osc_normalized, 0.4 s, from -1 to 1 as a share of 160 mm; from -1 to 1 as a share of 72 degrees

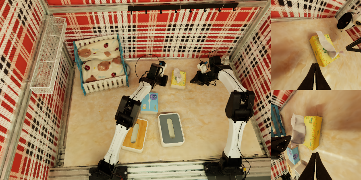R 511 -222 81, 26 53 -81, -9 -82 -57, 0. L 547 -59 69, 45 -66 -60, -54 -74 40, 0. Camera -144 172 1107, 51 -2 -86, -5 -100 0

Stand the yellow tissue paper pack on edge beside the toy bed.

[0.006, 0.002, 0.008, 0.002, -0.001, 0.002, 1.00, -0.001, 0.002, 0.001, 0.000, -0.001, -0.002, 1.00]
